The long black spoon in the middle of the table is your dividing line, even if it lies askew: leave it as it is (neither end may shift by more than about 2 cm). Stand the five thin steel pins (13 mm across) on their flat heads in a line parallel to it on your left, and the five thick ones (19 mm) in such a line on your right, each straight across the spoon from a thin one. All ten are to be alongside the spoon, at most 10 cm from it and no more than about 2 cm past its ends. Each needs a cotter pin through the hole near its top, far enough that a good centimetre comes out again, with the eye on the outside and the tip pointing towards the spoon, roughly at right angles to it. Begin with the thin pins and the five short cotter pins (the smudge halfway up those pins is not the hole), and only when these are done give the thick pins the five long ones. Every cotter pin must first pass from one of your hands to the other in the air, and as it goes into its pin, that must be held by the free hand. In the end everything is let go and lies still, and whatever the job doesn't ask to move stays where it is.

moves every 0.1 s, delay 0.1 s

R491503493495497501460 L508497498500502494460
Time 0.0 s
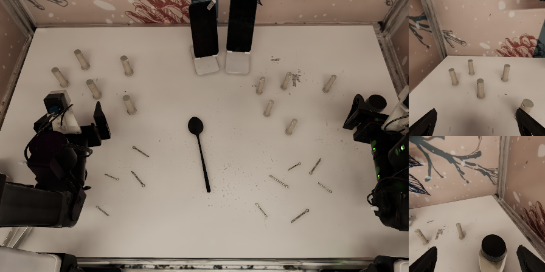C563 R599638338519515597598508479093 L429643341484518597599505515092

R483507486490495503460 L516494495500504489460
R466513471479490505460 L532487490500508477460
R450523460470485506461 L547483486499512468472
R440538450459481505471 L557485482494515459481
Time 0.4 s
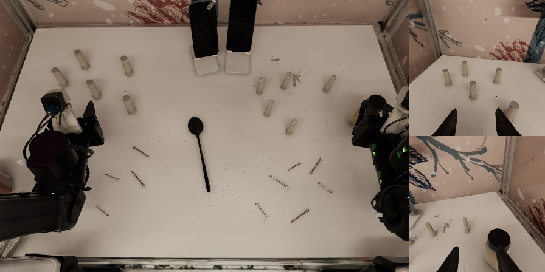C563 R593636334513522597599508485035 L435638339491516598599493511038

R438548444451479504490 L561491480488516455494
R438554438446477499500 L562494480482516454500
R439554432445476495500 L563492481479516453500
R441550428447474489500 L557493482478514458500
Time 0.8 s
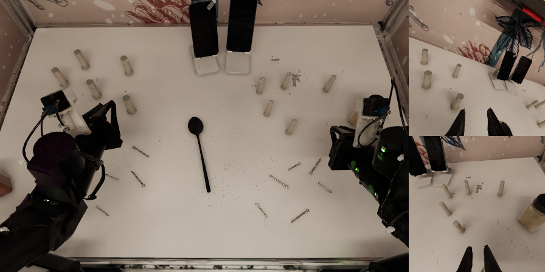C563 R570643321488556582599509508016 L454630333517519597588453494025

R444543427450473486500 L551494483477512462500
R447537428454473481500 L538497487480508472500
R449531430458473478500 L528496490485505479500
R455527438467476478500 L515496494491502486500
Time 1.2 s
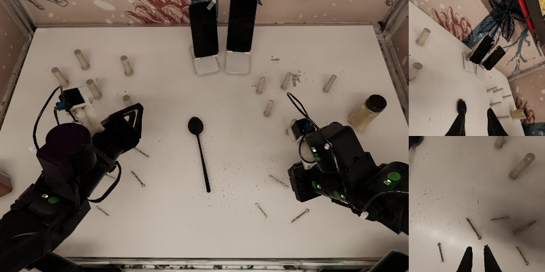C563 R549656301480590539593505537016 L469628329537528589566425496025

R462525447473480478500 L508495497495501492500
R482525464482489484500 L504492500499501495500
R496523480490496491500 L504489501501501496500
R504513490495501496500 L504487502502501497500
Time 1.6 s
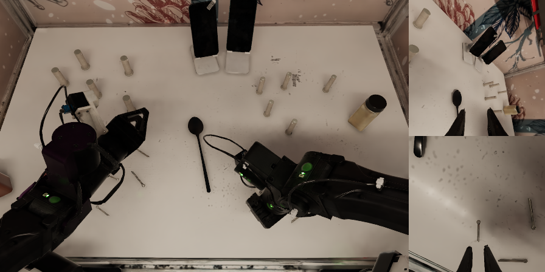C563 R535665286493599510581500558016 L471630327540532586561421502025

R505506495498502498500 L503487502502500498500
R503503497 L502488502502500498500
R504503497 L501492501
R504503497
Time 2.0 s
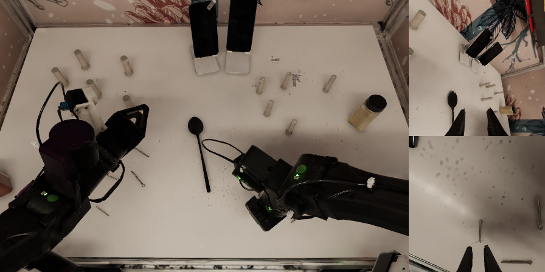C563 R535667285494599509582500558016 L471627328540530586559419501025

R504503497
R504502497
R504502497
R503501497
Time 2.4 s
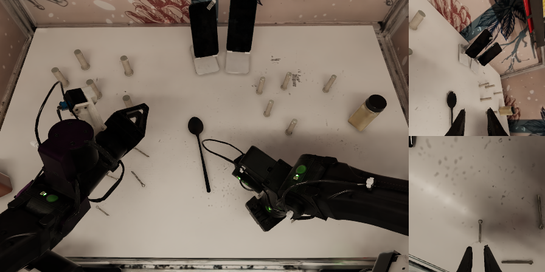C563 R535667285494599508582500557016 L471627328540530586559419501025

R503501498
R502500499
hold
hold
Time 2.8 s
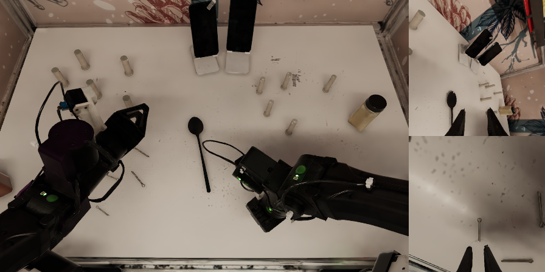C563 R536667285495600508582499557016 L471627328540530586559419501025

hold
hold
hold
R500508501500500500509
R500517502500500500509
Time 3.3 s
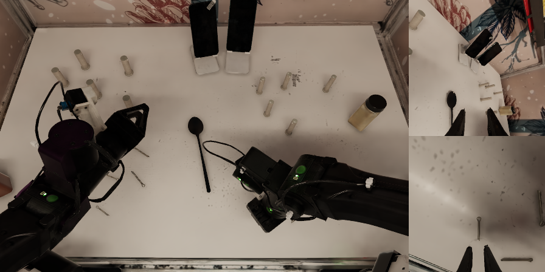C563 R536667285496600507582499557017 L471627328540530586559419501025

R500520502500500500505
R499518503
R495512505502500503500
R494509506502499504500
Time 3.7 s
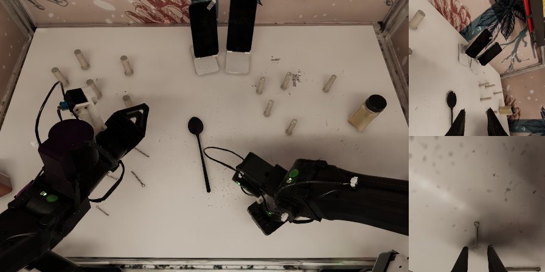C563 R538673284499600505582498557024 L471627328540530586559419501025

R495506505502499503500
R496504504502500503500
R496503504
R496504504
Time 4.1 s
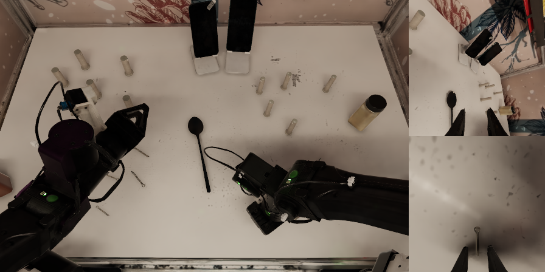C563 R538674284497600505583499556024 L471627328540530586559419501025

R496503504
R496503504
R496503503
R496503503
R496503503
R496503503
R496503503
R496503503
R496503503
R496503503501499502476
R496503503501499502476
R498504503501499501492
R500503501
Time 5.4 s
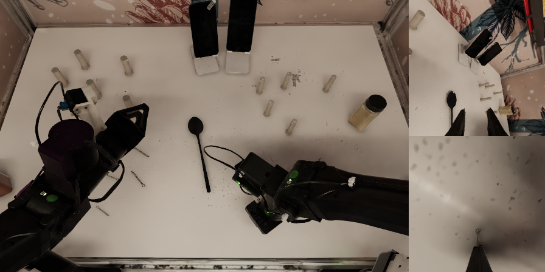C563 R536674285495600506583500556002 L471627328540530586559419501025

R500503501
R500503501
R500503501
R500503501
R502490500
R504477498
R498463508502489503499
R489450519504478507499
R477450532507466511499
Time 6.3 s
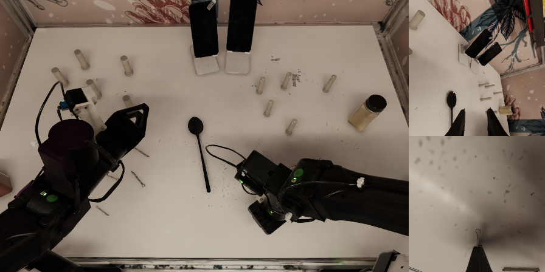C563 R537670285495600506580500559002 L471627328540530586559419501025

R473456535508457512499
R473464533510451512499
R472468532512447511499
R470469533515446511499
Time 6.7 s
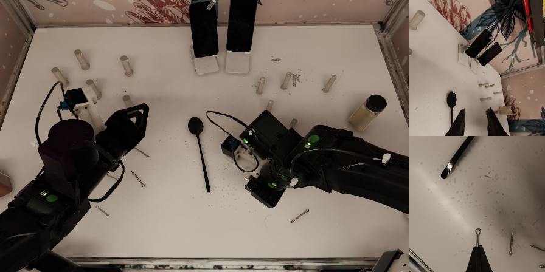C563 R530658298480597511555502583002 L471627328540530586559419501025

R466467535518445513499
R464465537522445514499 L510502494500504500500
R463463538525445515499 L519504489500507500500
R462463537528445514499 L537507478500514500500
